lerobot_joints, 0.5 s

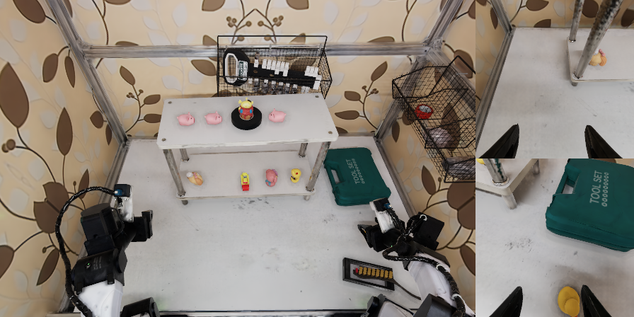R joints -32 61 24 -13 -35 -40, 268 -354 87, 75 22 -62, 32 -95 5, 57. L joints 16 40 42 -41 13 10, 246 336 216, 81 0 -59, 0 -100 0, 65. Camera -117 51 882, 64 1 -77, -1 -100 -2
{"right_j1.pos": -32.1, "right_j2.pos": 60.7, "right_j3.pos": 23.5, "right_j4.pos": -13.4, "right_j5.pos": -35.2, "right_j6.pos": -39.7, "right_grip.pos": 61, "left_j1.pos": 15.8, "left_j2.pos": 39.7, "left_j3.pos": 41.7, "left_j4.pos": -40.7, "left_j5.pos": 13.0, "left_j6.pos": 10.0, "left_grip.pos": 70}

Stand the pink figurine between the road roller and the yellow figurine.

{"right_j1.pos": -47.5, "right_j2.pos": 70.6, "right_j3.pos": 26.9, "right_j4.pos": -18.9, "right_j5.pos": -46.6, "right_j6.pos": -55.0, "right_grip.pos": 61, "left_j1.pos": 15.8, "left_j2.pos": 39.7, "left_j3.pos": 41.7, "left_j4.pos": -40.7, "left_j5.pos": 13.0, "left_j6.pos": 10.0, "left_grip.pos": 70}
